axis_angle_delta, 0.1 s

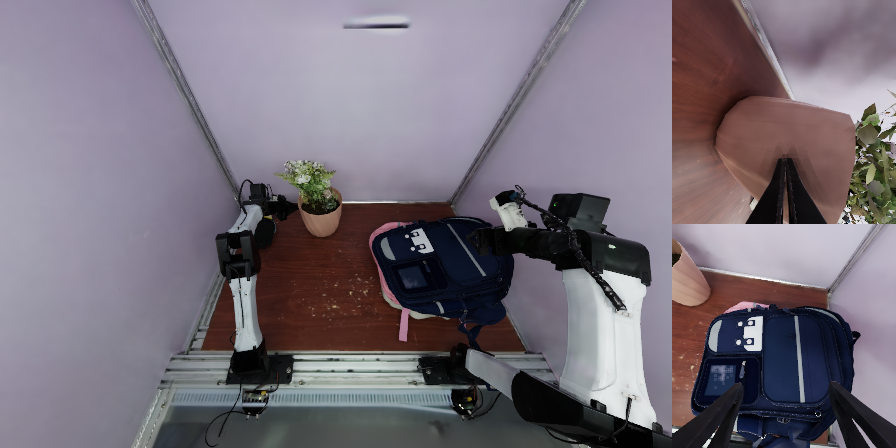R 282 -353 342, 70 5 -72, 14 -99 6, 86. L 604 250 133, 48 -77 -42, 37 -26 89, 0. Camera -51 61 790, 64 1 -77, 0 -100 -1

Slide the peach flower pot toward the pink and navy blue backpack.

right position: 0.0 0.0 0.0; gripper: 8.6
left position: -0.5 -3.5 2.7; rotation: -0.51 -0.44 -0.74 8.8
